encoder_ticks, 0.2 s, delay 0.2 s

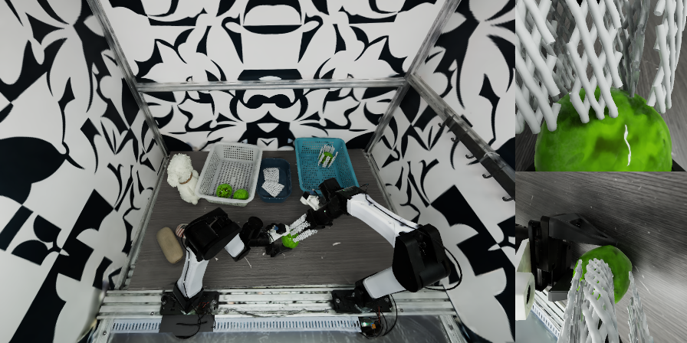R joints 19 87 60 -55 -35 6, 235 -121 112, -8 57 -81, 26 -78 -57, 4. L joints -45 117 33 61 35 14, 220 -59 23, 11 -93 -35, -99 -12 1, 69. Camera -127 63 907, 63 0 -78, -1 -100 0
2266,3035,2727,1424,1654,2113,4,1541,3384,2422,2747,2447,2203,69

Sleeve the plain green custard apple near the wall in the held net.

2266,3046,2706,1453,1627,2387,4,1542,3381,2426,2744,2447,2206,59
